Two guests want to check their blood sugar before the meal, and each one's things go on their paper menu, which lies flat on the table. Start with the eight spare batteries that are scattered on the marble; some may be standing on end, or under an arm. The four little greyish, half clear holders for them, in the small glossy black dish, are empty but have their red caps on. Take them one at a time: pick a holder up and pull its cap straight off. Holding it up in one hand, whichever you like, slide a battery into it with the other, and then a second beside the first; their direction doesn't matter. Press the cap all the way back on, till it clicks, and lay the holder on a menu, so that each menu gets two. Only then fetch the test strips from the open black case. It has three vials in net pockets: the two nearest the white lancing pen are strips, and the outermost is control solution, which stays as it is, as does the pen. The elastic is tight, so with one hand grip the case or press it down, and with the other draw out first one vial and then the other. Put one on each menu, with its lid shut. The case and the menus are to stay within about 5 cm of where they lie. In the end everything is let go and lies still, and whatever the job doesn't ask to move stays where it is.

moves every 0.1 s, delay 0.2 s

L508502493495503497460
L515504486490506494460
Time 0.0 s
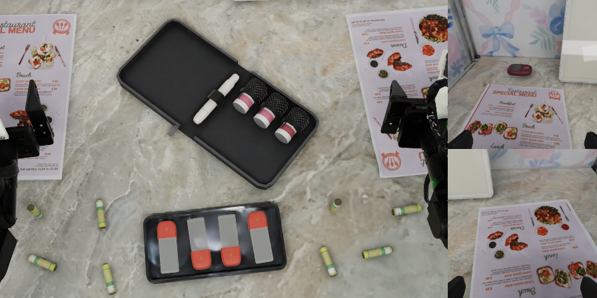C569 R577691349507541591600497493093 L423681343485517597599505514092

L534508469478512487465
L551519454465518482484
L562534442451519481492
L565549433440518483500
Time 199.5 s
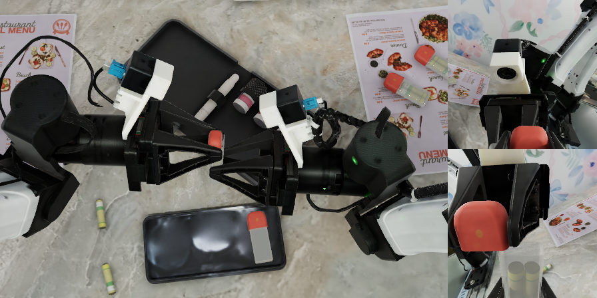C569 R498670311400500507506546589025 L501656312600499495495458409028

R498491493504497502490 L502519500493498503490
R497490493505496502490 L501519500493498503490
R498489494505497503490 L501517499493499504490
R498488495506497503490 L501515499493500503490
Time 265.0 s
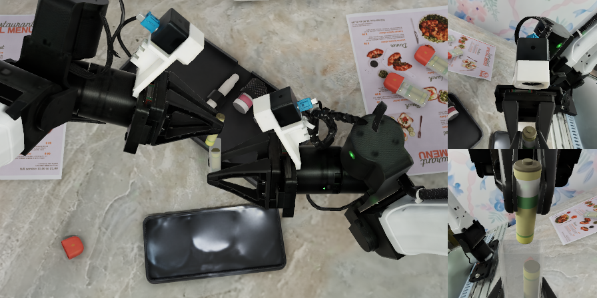C569 R497669309400502501502544590025 L501654317595529485500455411009

R501496501504501502490 L502513492497499504491
R503495502504501502490 L505512492497499504491
R503493502505501503490 L509510492497499504491
R504493502505501502490 L510510494497498504491
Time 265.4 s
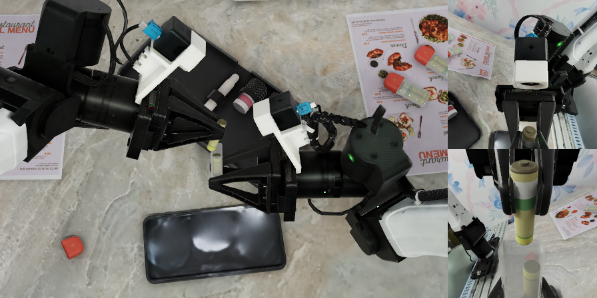C569 R497671308400503500502546589025 L502655316595529484499454411009

R505493502504501502490 L507509497497496500491
R504494501503501502490 L506508498498495496491
R502493500504500502490 L503505496498494491491
R501490502505500503490 L501501496499493488491
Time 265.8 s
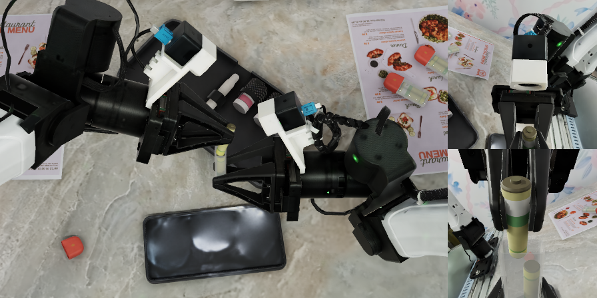C569 R499672308400504502503547588025 L504657315595527486500452412009

R501489506505502503490 L500494493500495487491
R501489509505504502490 L500489491501498487491
R500490511505505502490 L498486490502499488491
R499491512505505502490 L497484489503500488491
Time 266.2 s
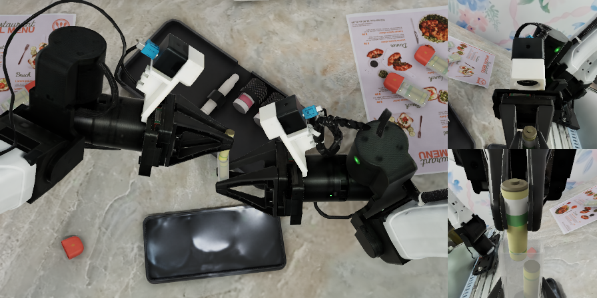C569 R500673307400504501503548588025 L503658314598516492500452412009

R498491511504505502490 L495484491503499488491
R497491510504504502490 L493485493503498488491
R495493509503504501490 L492495491502499491491
R495495509503504501490 L492504490500500494491
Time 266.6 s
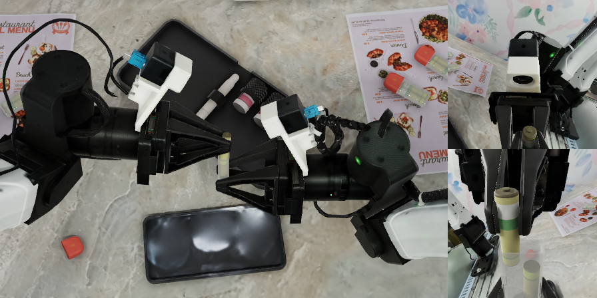C569 R499672308400503501502546589025 L502658313600507495499453412009

R495496509503504501490 L493511490499500497491
R495496508503504501490 L494516491497500499491
R495496507503503502490 L494510494499499500491
R495495507504503502490 L495507498499498500491
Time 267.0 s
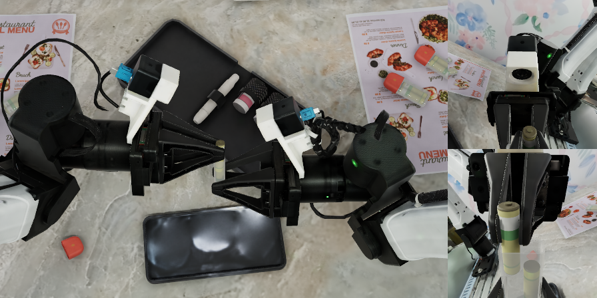C569 R498672306400503499501546589025 L501659311600503496498454411009

R496494506504503502490 L495503501501497500491
R496494506503502502490 L496499504502496499491
R497494507503503502490 L497499503502497499491
R497494507503503501490 L497499502501497499491
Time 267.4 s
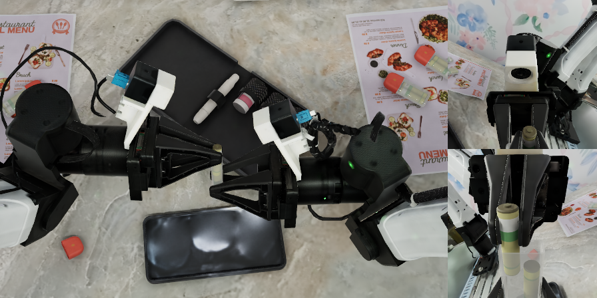C569 R498673306400503499500546589025 L500660311600502497498454411009

R497494506503503501490 L497500502501497499491
R497495506502502501490 L497500502
R497495506502502501490 L497500502
R498495506 L497501502
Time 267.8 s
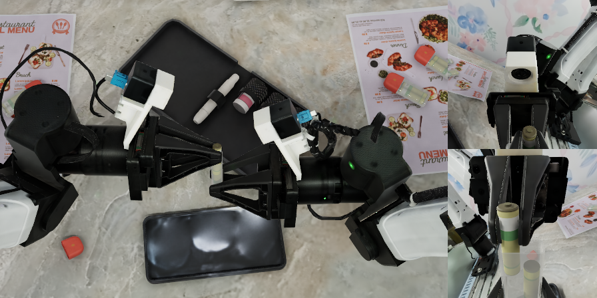C569 R497672306400502499501545589025 L500660311600502497498455411009

R498497504 L498502501
R499497503 L498503500
R500497502 L499503499
R500497502 L499502499
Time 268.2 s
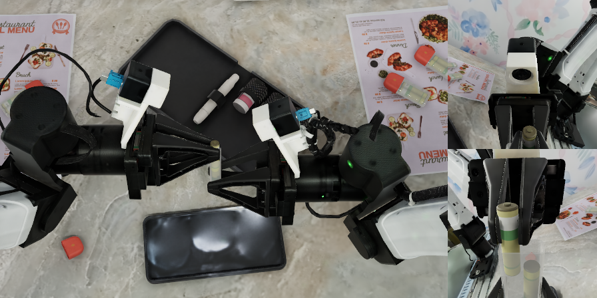C569 R497672307400502501502544590025 L500659311600500499500457410009

R500497502 L500502499
R500497501 L500502499
R500497501 L500502498
R500497501 L500502498
R500497501 L500502499
R500497501 L500502499
R500498501 L500502499
R500498501 L500502498
R500498501 L500502499
R500497501
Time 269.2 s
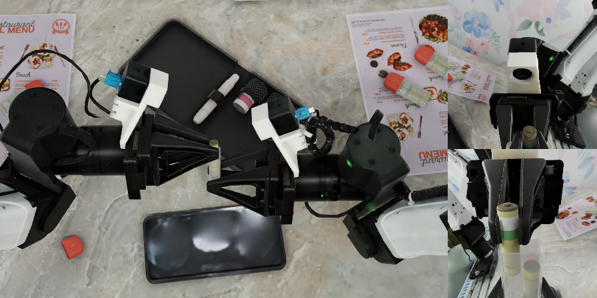C569 R497672307400502501502545589025 L499659312600501500501456410009

R500497500
R500497500
R500497500
R500497500
R500497500
R500502497499499499490 L500497501501500499519
R500507494496498498490 L500493503503499498519
R500512491494497497490 L500487505506498497516
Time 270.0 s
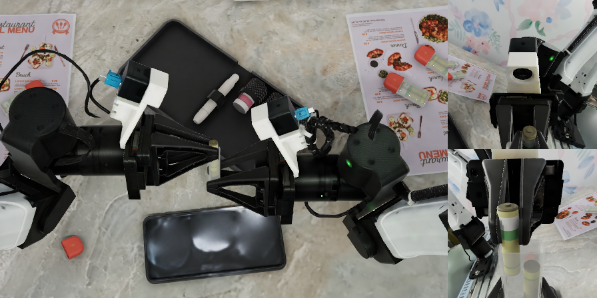C569 R497672308400502501502545589025 L499659312600501500501456410011

R501517487491495496490 L499483509508496496500
R501516487492495496490 L493482509508496496500
R501516487492495496490 L486481510507496497500
R501507492494496497490 L471488507505491502514
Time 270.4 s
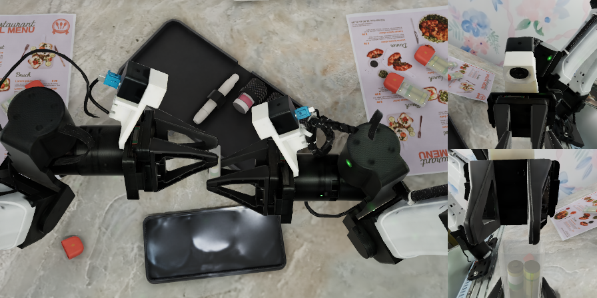C569 R497672308400502502503545589025 L499659311600501499500457410027

R502500497496498498490 L459495504502487507514
R502495500498499499490 L453514496499481519507
R503493501499499499490 L452531492494477530500
R503500497496498498490 L454550488491478542500
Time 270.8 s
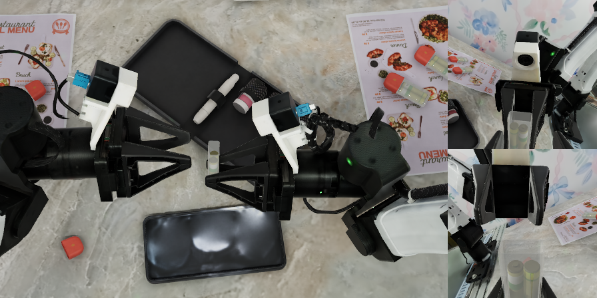C569 R496669309400500503502541591025 L487658311599507509511455411041

R504508495494497496490 L452564488489480551500
R503514492492497495490 L451566489490487559500
R503515491492496495490 L448562487492493563500
R502515491491496495490 L447555485495502564500
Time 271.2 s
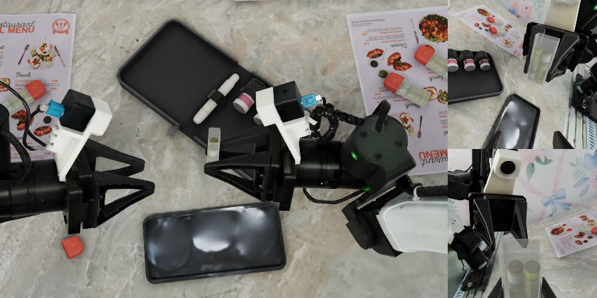C569 R496665311400497504503537593025 L475671305586546522544455422041

R502516491491496495490 L447552485496509564500
R502515492492497495490 L446547488497516562500
R502514492493497496490 L446540492498521559500
R502513494494498497490 L449532496499525555500
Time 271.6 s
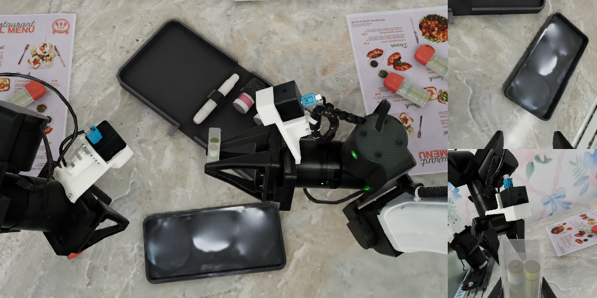C569 R496665311400499503503539592025 L464687296547588505558474423041

R501510495495498498490 L453526499499527551500
R501506498497499499490 L462517504501523540500
R500504499 L470509508502518530500
R500503500 L480500514505512518500
